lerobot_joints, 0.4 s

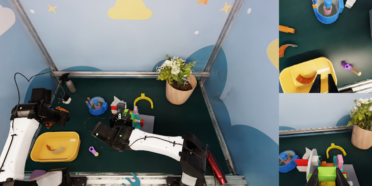R joints 71 99 81 -38 71 54, 280 6 258, 95 -14 -27, -15 -99 0, 29. L joints 6 69 75 -73 9 19, 259 306 230, 40 -11 -91, -26 -96 0, 14. Camera -117 -63 898, 63 0 -77, 0 -100 0
{"right_j1.pos": 71.2, "right_j2.pos": 98.8, "right_j3.pos": 81.1, "right_j4.pos": -37.9, "right_j5.pos": 71.4, "right_j6.pos": 54.4, "right_grip.pos": 30, "left_j1.pos": 5.8, "left_j2.pos": 68.7, "left_j3.pos": 74.6, "left_j4.pos": -72.6, "left_j5.pos": 9.3, "left_j6.pos": 18.9, "left_grip.pos": 14}

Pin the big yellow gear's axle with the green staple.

{"right_j1.pos": 71.1, "right_j2.pos": 99.5, "right_j3.pos": 78.6, "right_j4.pos": -35.2, "right_j5.pos": 71.4, "right_j6.pos": 54.6, "right_grip.pos": 0, "left_j1.pos": 5.8, "left_j2.pos": 68.7, "left_j3.pos": 74.6, "left_j4.pos": -72.6, "left_j5.pos": 9.3, "left_j6.pos": 18.9, "left_grip.pos": 14}
